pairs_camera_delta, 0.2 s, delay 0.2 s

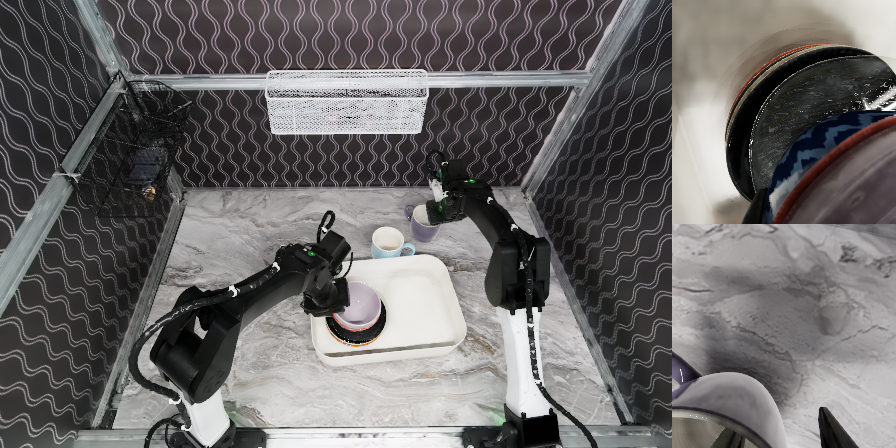R 301 -23 1085, -1 20 98, 98 -18 5, 45. L 1 206 874, 28 57 77, 96 -24 -17, 19. Camera 894, 0 -62 -78

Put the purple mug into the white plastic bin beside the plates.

R: position x=+0 y=+0 z=+0 grip=+1 | L: position x=+5 y=-2 z=+6 rotation rx=+1.7 ry=+1.8 rz=-2.0 grip=-19
